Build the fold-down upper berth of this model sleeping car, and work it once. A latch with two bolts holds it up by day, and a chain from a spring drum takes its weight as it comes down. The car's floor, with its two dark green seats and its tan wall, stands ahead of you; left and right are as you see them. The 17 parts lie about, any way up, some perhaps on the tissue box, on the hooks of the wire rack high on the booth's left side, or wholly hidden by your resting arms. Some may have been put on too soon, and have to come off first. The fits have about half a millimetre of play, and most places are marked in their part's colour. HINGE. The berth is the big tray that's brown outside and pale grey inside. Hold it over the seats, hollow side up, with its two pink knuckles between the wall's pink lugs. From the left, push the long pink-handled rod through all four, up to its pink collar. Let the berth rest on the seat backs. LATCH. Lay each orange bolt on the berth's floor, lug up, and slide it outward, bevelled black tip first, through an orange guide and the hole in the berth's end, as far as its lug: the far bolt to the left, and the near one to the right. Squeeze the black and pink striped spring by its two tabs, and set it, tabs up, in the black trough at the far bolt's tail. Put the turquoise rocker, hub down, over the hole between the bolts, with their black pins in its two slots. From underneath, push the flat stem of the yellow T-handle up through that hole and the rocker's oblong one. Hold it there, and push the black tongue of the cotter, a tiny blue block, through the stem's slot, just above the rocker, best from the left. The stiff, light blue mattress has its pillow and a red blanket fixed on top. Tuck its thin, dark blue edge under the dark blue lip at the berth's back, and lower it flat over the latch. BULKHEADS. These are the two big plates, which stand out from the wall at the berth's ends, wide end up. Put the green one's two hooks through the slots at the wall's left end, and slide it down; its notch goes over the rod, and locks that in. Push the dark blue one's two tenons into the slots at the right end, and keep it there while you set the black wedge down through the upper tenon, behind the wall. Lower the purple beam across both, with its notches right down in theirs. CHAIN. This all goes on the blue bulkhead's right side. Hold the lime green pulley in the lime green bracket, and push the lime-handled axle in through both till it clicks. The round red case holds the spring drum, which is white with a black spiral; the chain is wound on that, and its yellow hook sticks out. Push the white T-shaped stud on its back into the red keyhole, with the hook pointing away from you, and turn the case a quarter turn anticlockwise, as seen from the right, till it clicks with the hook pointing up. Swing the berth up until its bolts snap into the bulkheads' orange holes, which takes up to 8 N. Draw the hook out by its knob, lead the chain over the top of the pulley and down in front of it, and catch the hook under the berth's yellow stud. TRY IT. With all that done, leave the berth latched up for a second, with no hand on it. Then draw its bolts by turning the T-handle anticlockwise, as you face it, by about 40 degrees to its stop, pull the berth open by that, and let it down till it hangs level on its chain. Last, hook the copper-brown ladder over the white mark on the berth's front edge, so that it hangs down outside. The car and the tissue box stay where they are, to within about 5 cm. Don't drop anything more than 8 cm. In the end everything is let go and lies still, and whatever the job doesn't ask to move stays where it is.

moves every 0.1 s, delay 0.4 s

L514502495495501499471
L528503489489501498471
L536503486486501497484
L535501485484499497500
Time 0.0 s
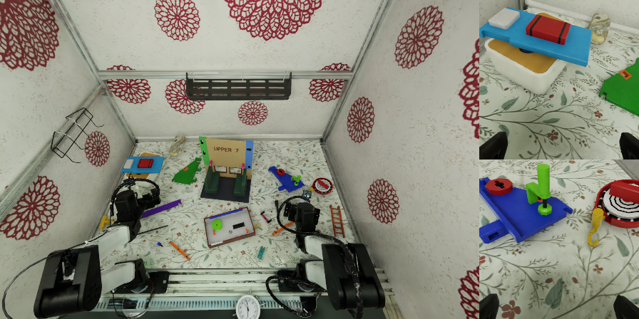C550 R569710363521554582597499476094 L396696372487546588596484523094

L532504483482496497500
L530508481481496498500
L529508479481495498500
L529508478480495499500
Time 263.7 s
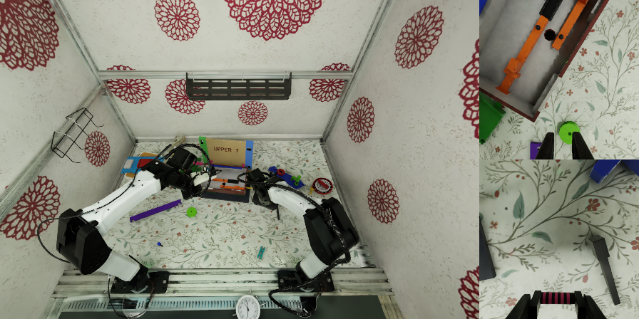C550 R529705364512594533594500465041 L460678364533590528541513410015

R483459489502497499500 L470496497500486497500
R485461487501498498500 L470496498500485496500
R488465487500499497500 L470499497500485497500
R488466491500500496500 L470501495499485497500
R486466494501499495500 L471500495499486496500
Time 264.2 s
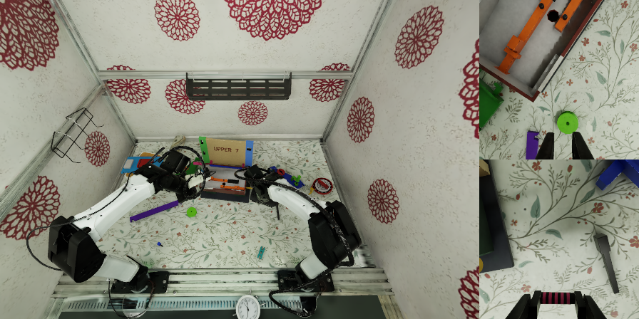C550 R525696364510593535595502468041 L454678361532590530547512412015

R484468498502499495500 L470499496499486496500
R481476503501498494500 L480500498499490497500
R479483507501498493500 L491501499499494498500
R477486511501498493500 L499502501
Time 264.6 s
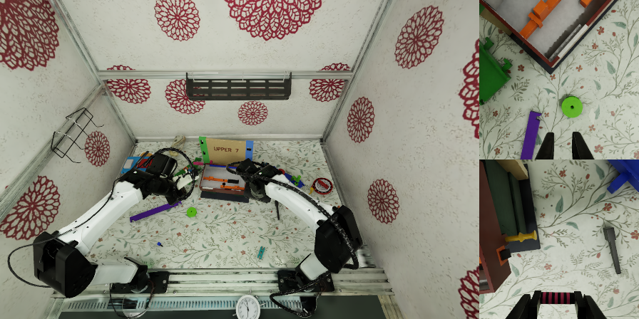C550 R518682362506592538596505473041 L444678359530589535559511420015

R475492517502498493500 L499502501
R473497522503497493500 L499502502
R477504521503498493500 L499501502
R480511523502497493500 L499501502
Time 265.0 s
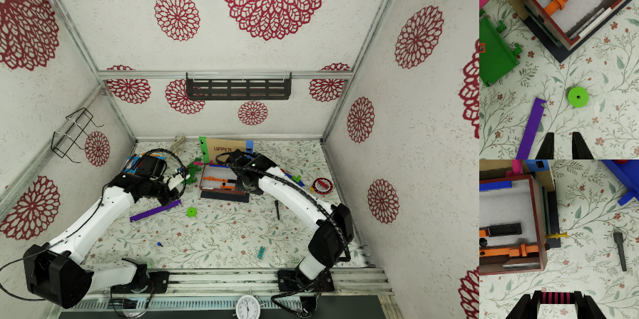C550 R509670364504591542597506478041 L438677358529588538566510426015

R481516525502497494500 L499501501
R482519528503497494500 L500501501
R483521528503497495500
R485524526504497496500
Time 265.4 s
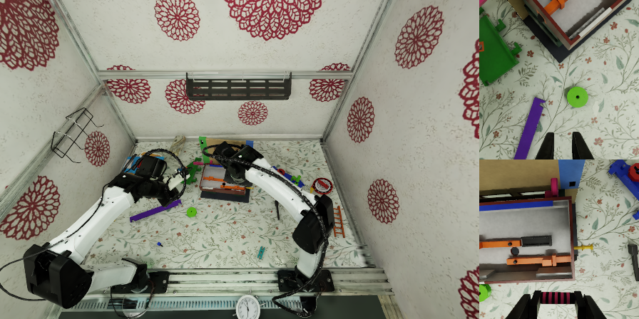C550 R500667370504589545598505481041 L438677358529588537567509426015

R487523523504498497500
R490522521504498497500
R495523517503499497500
R498524514502500497500
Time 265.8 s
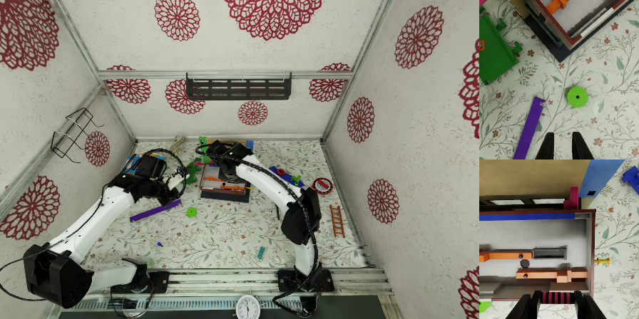C550 R494671376505589545599502485041 L438677358529588537568509427015

R501525511502501496500
R502524510501501496500
R502524510501501496500
R502523510501501497500
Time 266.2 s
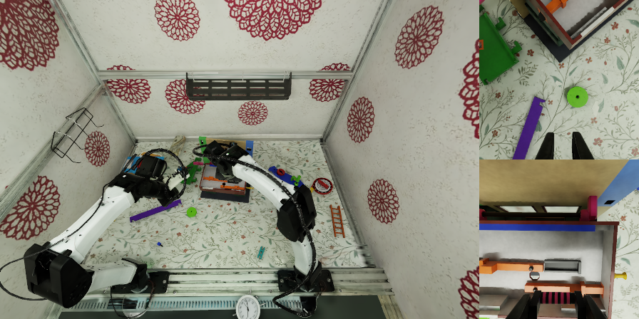C550 R491675380503588547599503488041 L438677358529588537568508427015

R502524509501501496500
R502522508501501496500
R502518507501501497500
R502516507501501496500
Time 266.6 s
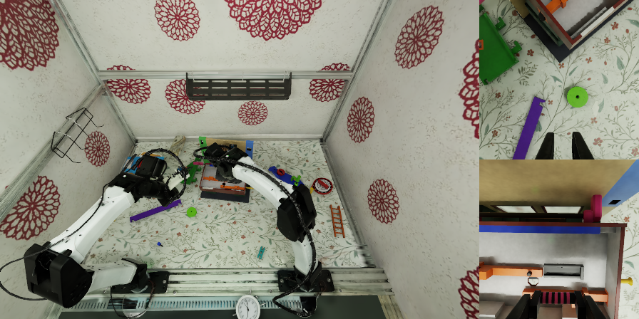C550 R491678381503588547599503488041 L438677358529588537568508427015

R503515506501501496500
R503514506501502496500
R503514506501502496500
R503513505500501497500
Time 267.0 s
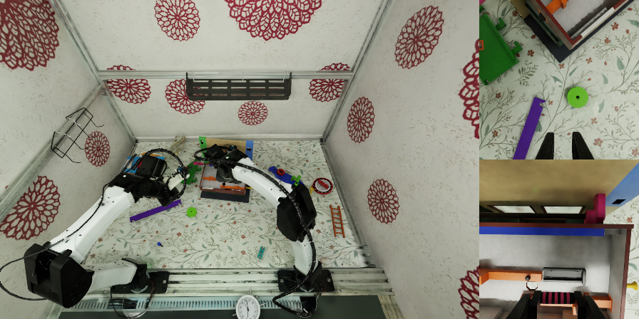C550 R491680381503588548599503488041 L438677358529588537568508427015

R502510503
R501504502
hold
hold
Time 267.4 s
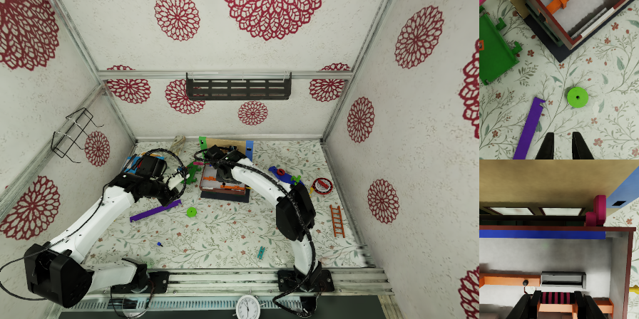C550 R491682382505588548599501488041 L438677358529588537568508427015

hold
hold
R501503500
R501506500500500499500
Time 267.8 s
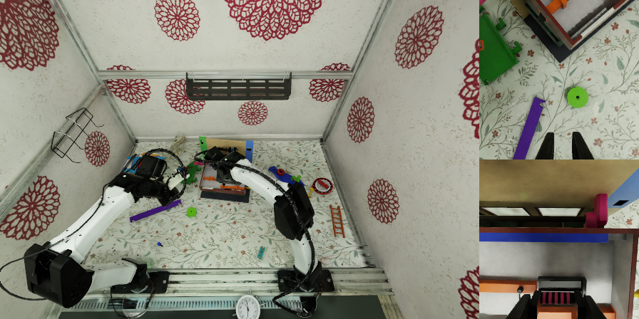C550 R491684383506587548599500487041 L438677358529588537568508427015

R501506500
R500506500
R500507500500499499500
R500507500
R500506499
R499503500
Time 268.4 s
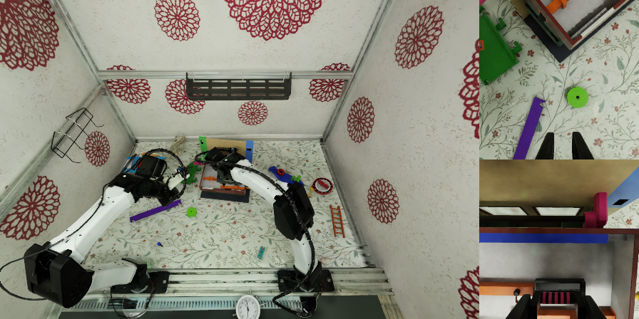C550 R492685383507587548599500487041 L438677358529588537568508427015

hold
hold
hold
R500504499
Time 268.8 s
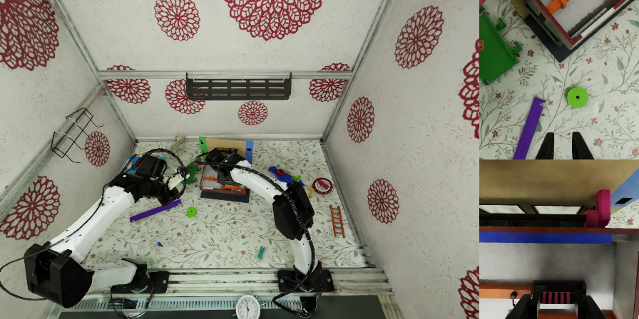C550 R492686383507587548599499488041 L438677358529588537568508427015

R500506499
R499508499
R499507500499499500500
R498505501500501500500
R499503502500503500500
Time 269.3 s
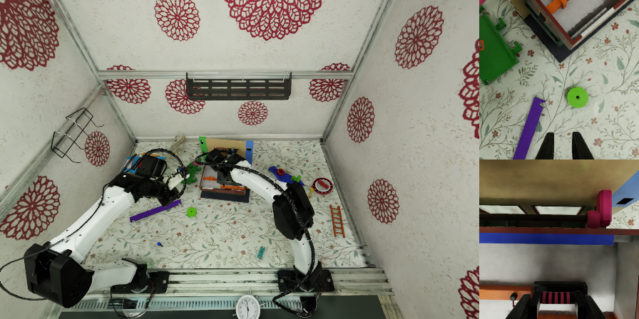C550 R492687383507587548599499488041 L438677358529588537568508427015

R499501502
R499500502
R499500502500500501500
R499500501499498500500
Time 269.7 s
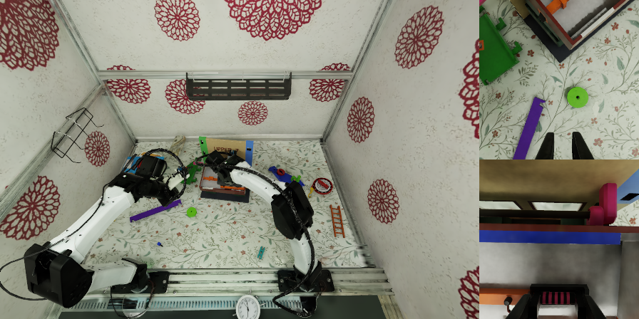C550 R492689383508588548599498488041 L438677358529588537568508427015

R499501500499497500500
R499501499499496500500
R499502498499496500500
R499503497499497500500
R499503495499499501500
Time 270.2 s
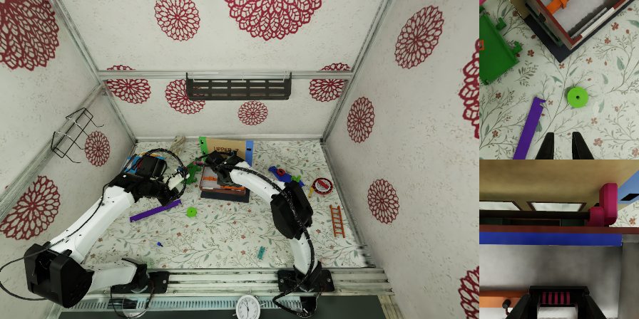C550 R492689383508587548599497488041 L438677358529588537568508427015

R499504494498501501500
R499504494498503501500
R499504494498505501500
R499504495498504501500
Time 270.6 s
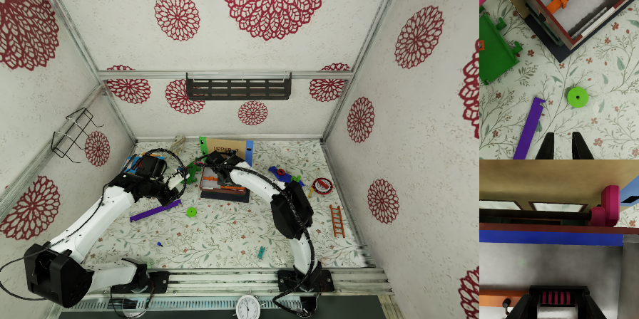C550 R492689383508587548599497490041 L438677359529588537568509427015

R500505496498503501500
R500505497498500500500
R499505497498498499500
R499505497498498499500
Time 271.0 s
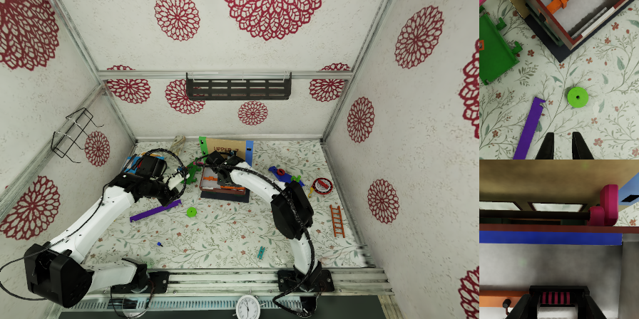C550 R492689383508587548599498488041 L438677359529588537568509427015

R499505497
R499505497
R499505497
R500505497
R500505497
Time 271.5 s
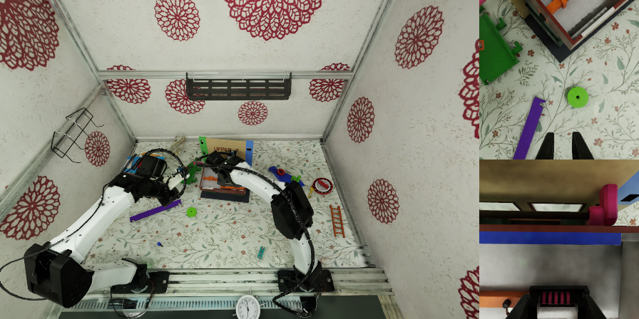C550 R492689383508587548599498488041 L438677359529588537568509427015

R500505497
R499504497
R500501498
R500498500500500500500
R500498499500500500517
R500498499500500500517
R500498499500500500510
R500497499
R500497499
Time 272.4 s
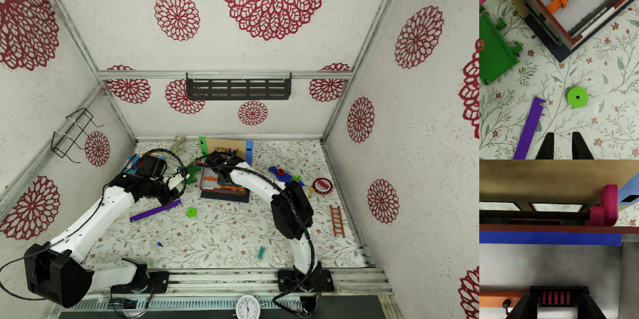C550 R492689383508587548599498488044 L438677359529588537568509427015

R500497499
R500486497
R499475496
R499464494
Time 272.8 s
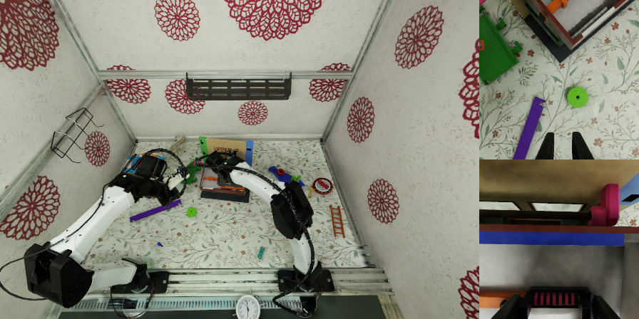C550 R492690383508587548599498488057 L438677359529588537568509427015

R499458494
R500470494
R501482494
R501491495
R499491497
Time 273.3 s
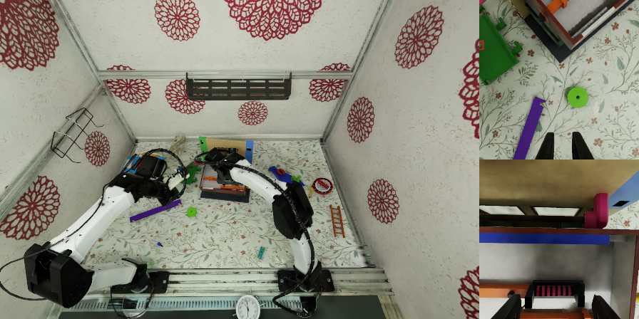C550 R492684383508587548599497488057 L438677359529588537568509427015

R498490499
R497490500502501502500
R498492501502501502500
R499494501
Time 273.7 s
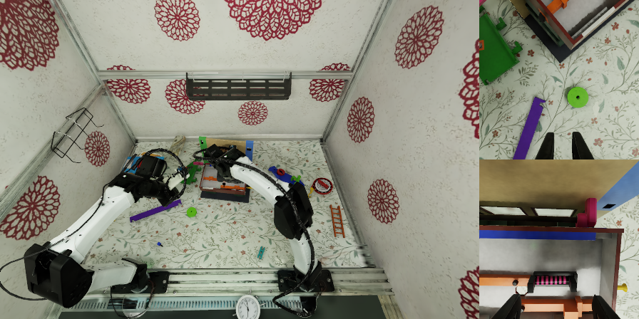C550 R493680382509588547599495489057 L438677359529588537568509427015

R500496500
R500496500
R500497500
R500497500
